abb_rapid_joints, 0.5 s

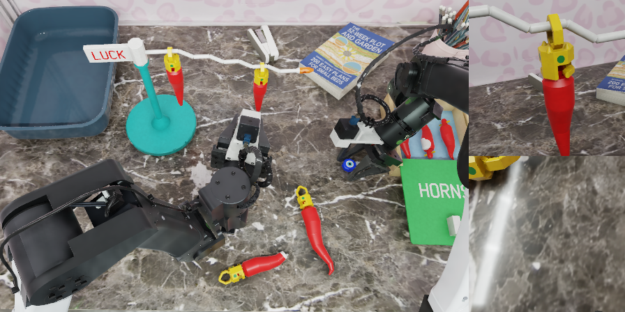R joints -5 129 91 -76 -34 -110, 335 -229 21, -31 59 -75, 95 23 -22, 46. L joints -57 118 46 71 -46 5, 365 -18 135, 99 -17 -2, -17 -98 -9, 42. Camera -2 3 716, 46 1 -89, 1 -100 0
T_ROB_R: MoveAbsJ [-4.5,129.3,90.7,-75.9,-33.5,-110.1], vmax, fine, tool0;
T_ROB_R: g_MoveTo 45.5;
T_ROB_L: MoveAbsJ [-56.6,118.0,46.4,71.4,-46.2,5.4], vmax, fine, tool0;
T_ROB_L: g_MoveTo 41.6;

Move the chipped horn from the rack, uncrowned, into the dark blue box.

T_ROB_R: MoveAbsJ [-4.4,127.1,93.6,-81.9,-33.5,-109.8], vmax, fine, tool0;
T_ROB_R: g_MoveTo 45.8;
T_ROB_L: MoveAbsJ [-56.6,118.0,46.4,71.3,-46.2,5.4], vmax, fine, tool0;
T_ROB_L: g_MoveTo 42.0;
